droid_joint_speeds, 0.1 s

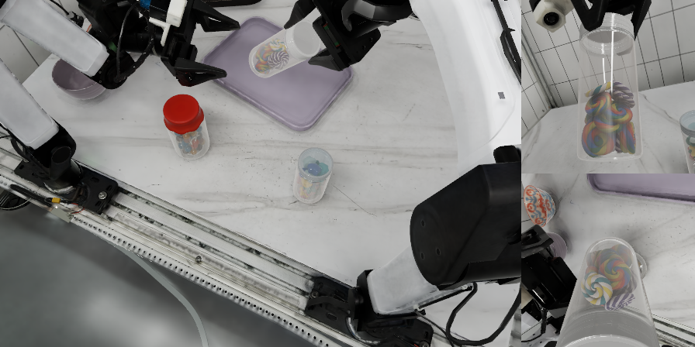R joints 30 91 98 -70 -29 50, 268 -54 284, 9 62 -78, -19 -76 -62, 56. L joints -15 90 23 78 65 7, 264 77 216, 17 -98 8, -94 -19 -28, 82. Camera -134 -173 681, 41 19 -89, 42 -91 0

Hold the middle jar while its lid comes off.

[0.00, 0.00, 0.00, 0.00, 0.00, 0.00, 0.45, 0.00, 0.00, 0.00, 0.00, 0.00, 0.00, 0.13]
